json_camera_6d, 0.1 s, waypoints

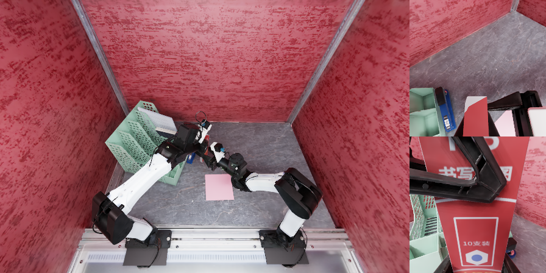R 4 79 834, -78 -47 40, 62 -60 51, 44. L 0 23 773, 49 -15 86, 79 50 -36, 10. Camera 894, 1 -64 -77
{"right": {"position": [0.004, 0.079, 0.834], "rotation": [-0.004, -0.646, -0.763, 0.620, -0.600, 0.506], "gripper": 0.044}, "left": {"position": [0.000, 0.023, 0.773], "rotation": [0.378, -0.853, -0.361, 0.788, 0.500, -0.358], "gripper": 0.010}}

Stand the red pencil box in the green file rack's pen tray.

{"right": {"position": [0.004, 0.079, 0.834], "rotation": [0.004, -0.646, -0.764, 0.620, -0.597, 0.508], "gripper": 0.000}, "left": {"position": [0.000, 0.023, 0.773], "rotation": [0.380, -0.850, -0.363, 0.779, 0.506, -0.369], "gripper": 0.000}}
